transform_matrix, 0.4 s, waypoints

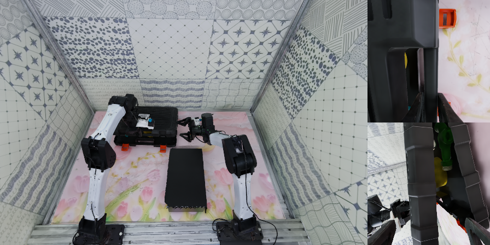R 499 -47 111, 34 89 -31, -29 -21 -93, 86. L 460 177 124, -3 -25 -97, -100 5 2, 18. Camera -89 -39 894, 63 -3 -78, -3 -100 2
right matrix: 0.892 -0.293 0.345 0.499 -0.411 -0.207 0.888 -0.047 -0.188 -0.933 -0.305 0.111; gripper: 0.086
left matrix: -0.040 -0.999 -0.026 0.460 -0.967 0.045 -0.251 0.177 0.252 0.015 -0.968 0.124; gripper: 0.018

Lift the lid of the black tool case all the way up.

right matrix: 0.895 -0.292 0.338 0.519 -0.406 -0.215 0.888 -0.002 -0.187 -0.932 -0.311 0.118; gripper: 0.087
left matrix: -0.043 -0.999 -0.010 0.461 -0.967 0.044 -0.252 0.177 0.252 -0.001 -0.968 0.127; gripper: 0.005
